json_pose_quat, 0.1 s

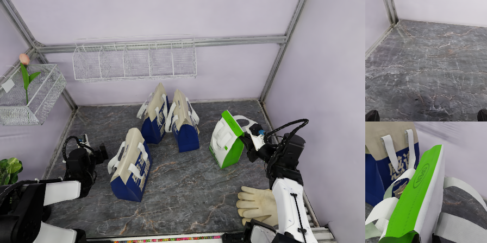R 323 -307 226, 84 48 -26, 54 -82 20, 9. L 386 339 99, 90 25 -36, 25 -97 -3, 95. Camera -88 -67 824, 64 -1 -77, -4 -100 -2
{"right": {"position": [0.323, -0.307, 0.226], "rotation": [0.095, -0.741, -0.286, -0.601], "gripper": 0.009}, "left": {"position": [0.386, 0.339, 0.099], "rotation": [0.085, -0.819, -0.095, -0.559], "gripper": 0.095}}

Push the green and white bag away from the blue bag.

{"right": {"position": [0.322, -0.307, 0.224], "rotation": [0.096, -0.743, -0.282, -0.599], "gripper": 0.026}}
